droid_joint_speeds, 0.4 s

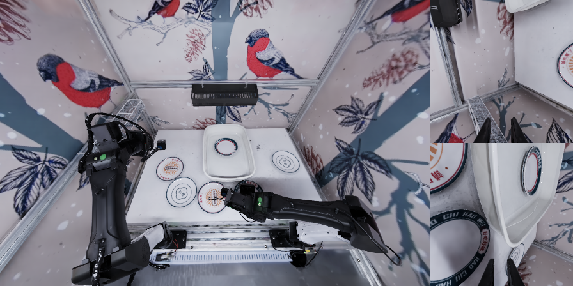R joints 71 80 52 -44 48 -20, 206 -81 139, 76 -5 -65, 65 -11 76, 16. L joints 20 70 85 -49 25 105, 344 353 361, 84 -12 -52, -52 6 -85, 22. Camera -50 61 794, 64 0 -77, -1 -100 -1

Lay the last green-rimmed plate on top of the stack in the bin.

[1.02, 0.08, -0.38, -0.33, -0.08, 1.21, 0.84, 0.00, 0.00, 0.00, 0.00, 0.00, 0.00, 0.76]
